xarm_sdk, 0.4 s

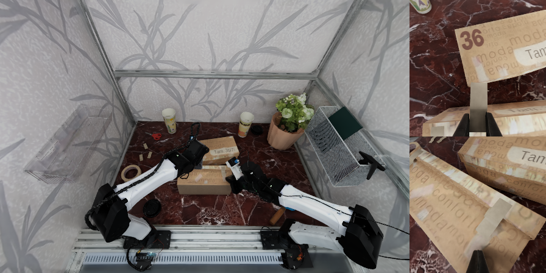R 229 -59 140, 49 57 -66, 63 -76 -19, 0. L 313 109 183, 64 -6 -76, -8 -100 1, 16. Camera -139 61 879, 65 -1 -76, 0 -100 1
right.set_servo_cartesian([229.1, -58.9, 139.8, -164.0, -46.7, 27.8])
right.set_gripper_position(0)
left.set_servo_cartesian([313.5, 108.9, 182.6, 179.1, -40.2, -3.9])
left.set_gripper_position(148)

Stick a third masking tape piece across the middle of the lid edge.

right.set_servo_cartesian([226.8, -61.7, 134.1, -164.7, -45.3, 28.4])
left.set_servo_cartesian([280.8, 75.0, 174.8, 180.8, -41.6, -1.3])
left.set_gripper_position(112)
